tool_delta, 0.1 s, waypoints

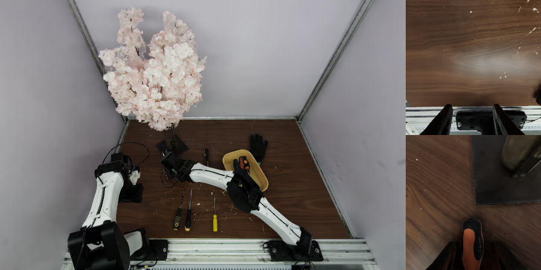R -162 861 490, -36 76 55, 83 -1 55, 47. L -290 770 285, 0 100 -2, 100 0 -1, 49. Camera 881, 0 77 64, 100 0 0

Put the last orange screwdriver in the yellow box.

R494500510500500501501 L501500500500500500501
